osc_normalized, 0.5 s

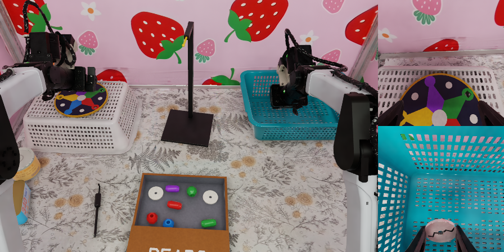R 578 -278 87, 56 3 -83, 4 -100 0, 39. L 583 331 171, 77 -3 -64, -5 -100 0, 94. Camera -119 0 714, 69 1 -73, 1 -100 0

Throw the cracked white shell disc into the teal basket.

[-0.001, 0.002, -0.003, -0.003, -0.001, 0.003, 0.30, 0.000, 0.000, 0.000, 0.000, 0.000, 0.000, -1.00]
